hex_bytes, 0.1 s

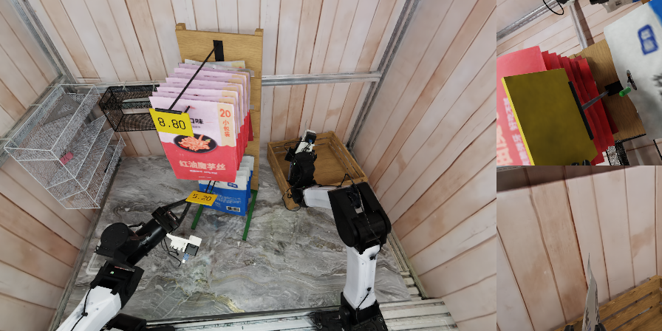R 198 627 672, 22 -7 97, 96 18 -21, 14. L -172 558 357, 67 -8 74, -29 89 36, 2. Camera 858, -1 75 66, 100 1 0

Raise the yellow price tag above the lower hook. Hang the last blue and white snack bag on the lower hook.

8008008007FC7F6805D97800800800800800800FA9
